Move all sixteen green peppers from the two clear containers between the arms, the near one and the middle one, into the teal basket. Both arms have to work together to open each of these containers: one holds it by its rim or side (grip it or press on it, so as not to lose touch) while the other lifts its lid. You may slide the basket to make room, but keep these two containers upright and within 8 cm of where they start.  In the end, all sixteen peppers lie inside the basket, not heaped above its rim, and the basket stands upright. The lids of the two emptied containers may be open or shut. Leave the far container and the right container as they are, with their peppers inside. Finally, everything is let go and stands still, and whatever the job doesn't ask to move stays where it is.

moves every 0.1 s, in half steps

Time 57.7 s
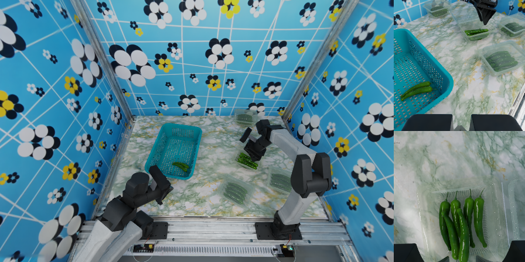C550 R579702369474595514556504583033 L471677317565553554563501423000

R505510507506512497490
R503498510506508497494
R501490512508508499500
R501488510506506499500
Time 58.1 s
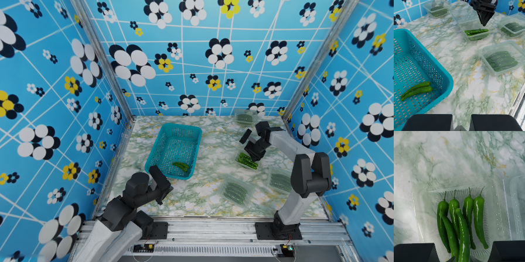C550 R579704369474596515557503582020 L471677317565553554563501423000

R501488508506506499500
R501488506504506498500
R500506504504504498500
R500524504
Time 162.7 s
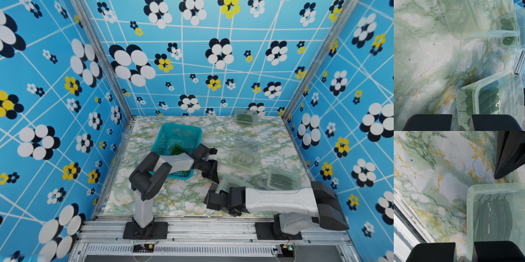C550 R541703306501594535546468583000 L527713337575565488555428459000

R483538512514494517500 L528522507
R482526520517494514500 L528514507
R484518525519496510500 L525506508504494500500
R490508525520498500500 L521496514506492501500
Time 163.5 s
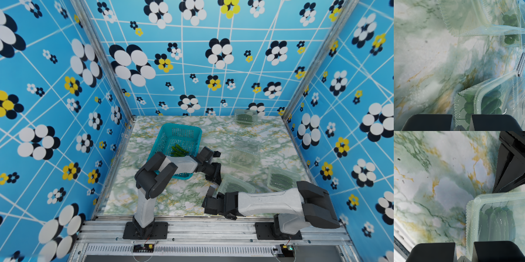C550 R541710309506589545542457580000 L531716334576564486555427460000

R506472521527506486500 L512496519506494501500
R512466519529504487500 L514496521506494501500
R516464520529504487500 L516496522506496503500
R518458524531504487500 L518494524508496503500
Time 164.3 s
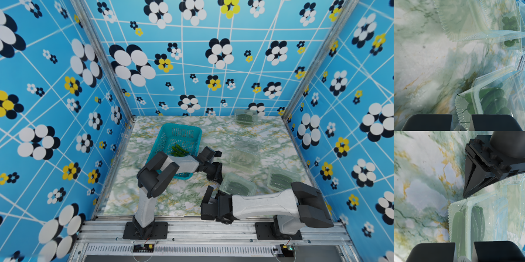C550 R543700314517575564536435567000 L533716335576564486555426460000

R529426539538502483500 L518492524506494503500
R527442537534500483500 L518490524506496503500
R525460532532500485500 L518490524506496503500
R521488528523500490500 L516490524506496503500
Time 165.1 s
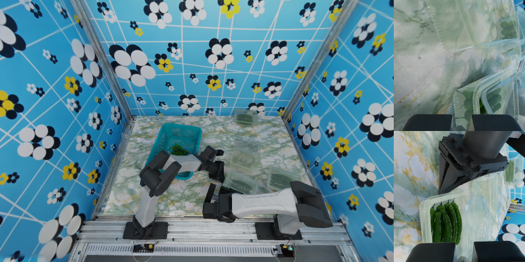C550 R549694320525563574528422556000 L536716337576563487554426460000

R516452540481492526500 L512492521504496504500
R520436546475488536500 L512492517504496504500
R523436550469484535500 L511492515504496504500
R511460537474482524500 L507494511504496504500
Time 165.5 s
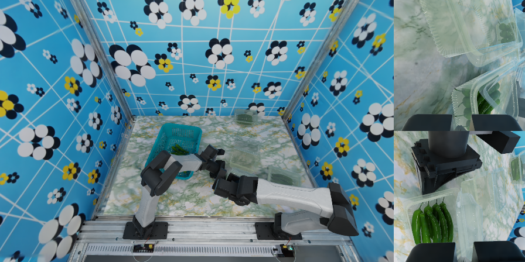C550 R556685328515574565541435564000 L537716338577563487554426459000

R504466543472480525500 L505496513504494504500
R503464549469478531500 L505496514504494504500
R500466544477482530500 L503496514504494504500
R503460553491480529500 L505496514504494504500
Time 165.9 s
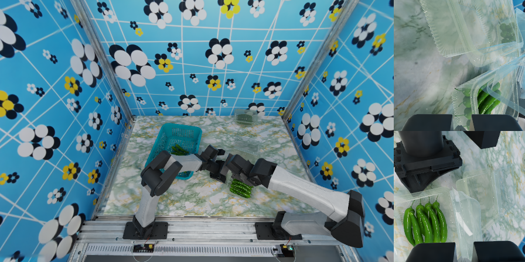C550 R560681335506584553546450574000 L538716338576563488555427459000

R501466556500474524500 L505494511502496504500
R515472574504478522500 L505494507
R522472586512480523500
R518478586516478522500 L498504496
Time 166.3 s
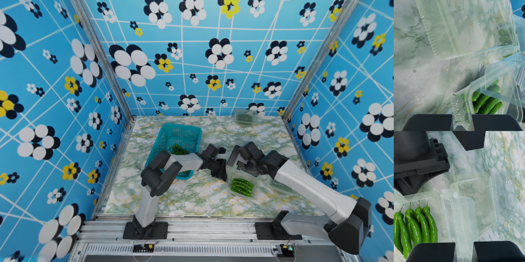C550 R566680345497586550547457577000 L539714340576564490555428459000

R516484586518476522500 L499506494
R515496578517478516500 L499506494
R515508574515480511500 L501504494
R503512549511484507500 L502502496
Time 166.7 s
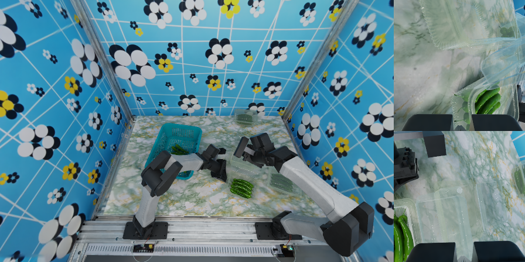C550 R571679356488583555547456576000 L539715339576565490556428459000

R495514530506486505500 L502502496
R477514492495488508500 L482482502
R467516463485490511500 L461464506
R461522440475492512500 L445444511
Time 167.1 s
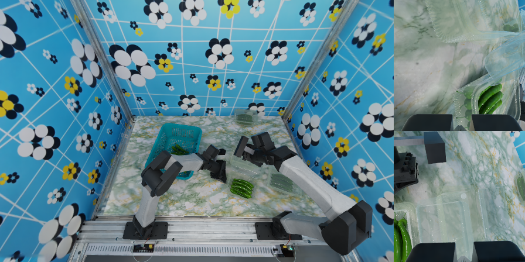C550 R569680357484583554544457579000 L538716338574566489558428461000

R457526420467494513500 L435422512
R462532412462496515540 L435400512513504493500
R468534411460498516540 L440392502521506494500
R477540420462500515540 L449400489524508496500
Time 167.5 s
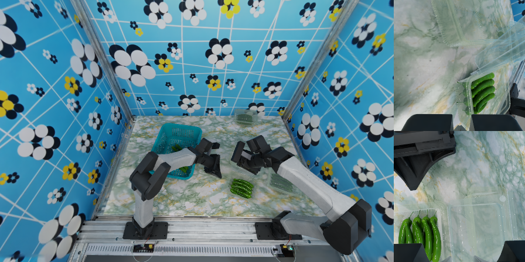C550 R562684346476589539543474587039 L529704342574567493559430459000

R485546426465500513523 L455418486524508498500
R490548433469500511507 L459438488524504502500
R495540445475500508500 L467464491518502504500
R498534456479500506500 L467472491516502503500
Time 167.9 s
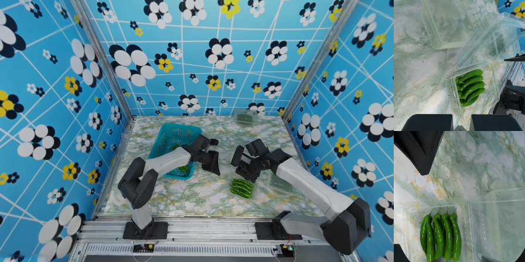C550 R561689340471592528543486589053 L526695341575567498558434452000

R499530464483500506500 L467476491514502503500
R501530466484502504500 L465474489516502503500
R501530466486502505500 L467472489516502501500
R503526470486502503500 L467476489514502501500
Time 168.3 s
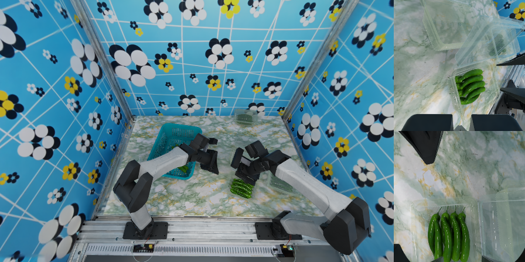C550 R560692337469592522542492590053 L524691341574568502559437449000

R503528472488502503500 L469480489514502501500
R502526474488502503500 L469484487512502503500
R504526474488502503500 L469486487512502503500
R504520480490502503500 L473490489510502503500
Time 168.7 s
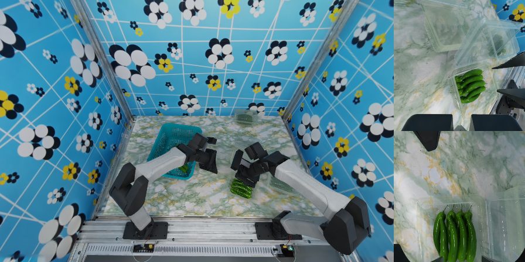C550 R559694334468593518541496591053 L522689341573568505560440447000

R505516486492504501500 L475494490508502501500
R507516489494504501500 L479498490
R507516489494504499500 L479498490
R507514489494504499500 L481494490
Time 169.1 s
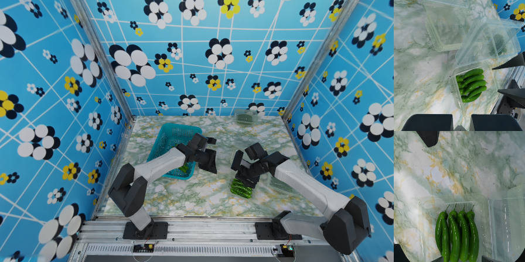C550 R559695333467593517541498591053 L522689341573569506560441446000

R505510492 L481494490
R502506496 L487492493
R502502498 L492494497
hold
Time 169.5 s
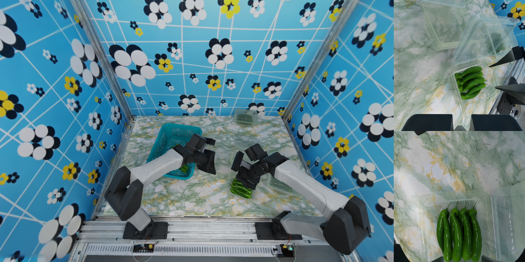C550 R560696332467593515542500591053 L520687339573568506559442443000

L498504500
hold
hold
hold
R485504511507490495495
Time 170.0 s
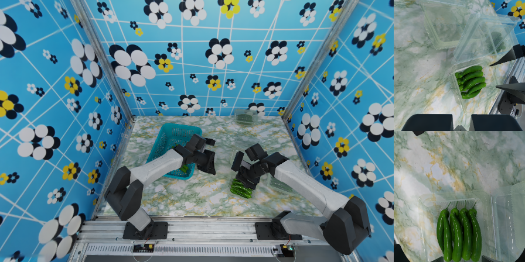C550 R560697332467593515543500590053 L520688339573568506559442443000

R472508519511478489495
R463512535516470483490
R459512552520464482490
R469512555523472486495
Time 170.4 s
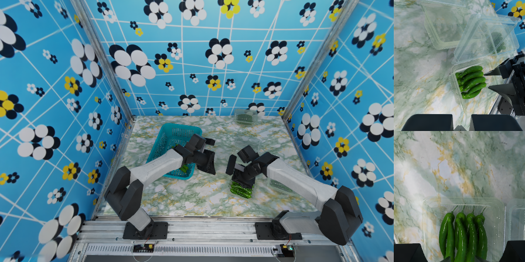C550 R556701332472596510532500595036 L520688339573568506559442443000

R477512554525480494500
R484504543522486498496
R489502533516490498494
R494504522511492495500
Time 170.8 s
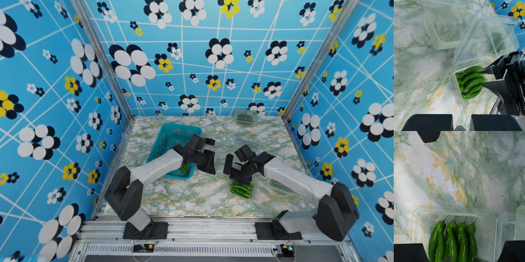C550 R554702337471595514529494596033 L520688339573568506559442443000

R497504516509492495500
R499502514509492495500
R497502514509492495500
R497520512506492497500
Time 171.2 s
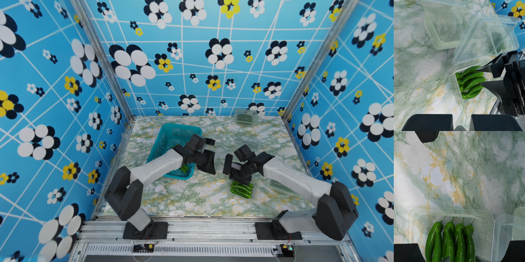C550 R554702338472595516527492596035 L520688339573568506559442443000

R497534508504494496500
R500534504
R501530506
R499524512
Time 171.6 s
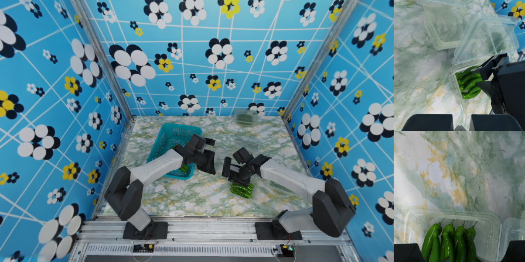C550 R554707338474595516525491596035 L520688339573568506559442443000

R499522512
R501518510
R501516508
R499514508
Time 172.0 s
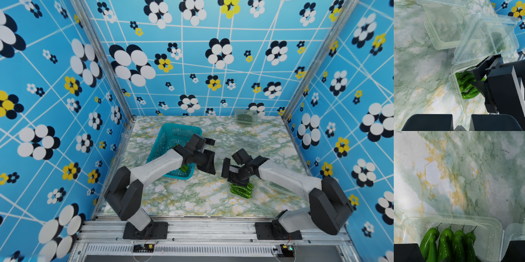C550 R554710339473595516524490597035 L520688339573568506559442443000

R501516506
R504520502
R504522498
R504514500
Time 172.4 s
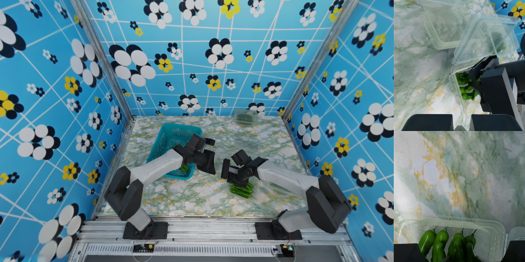C550 R554713339473595516523490597035 L520688339573568506559442443000

R502506502
R502502502500502502495
R504502500500502502495
R504502500500502502490
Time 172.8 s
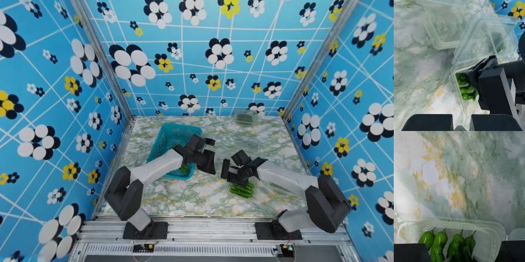C550 R553713339473595517523489597028 L520688339573568506559442443000

R504502500500502502490
R504500500500502502495
R504500500500502500490
R502500500500502500495
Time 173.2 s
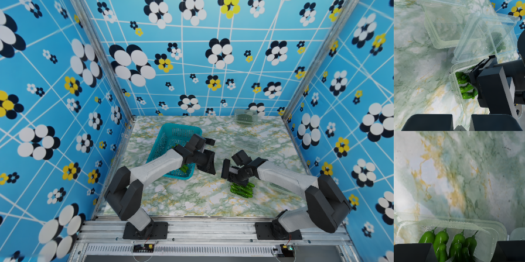C550 R554713340473595517524489597021 L520688339573568506559442443000

R502498500500502500495
R502498500500502500490
R502498498500500500495
R500498498500500500495
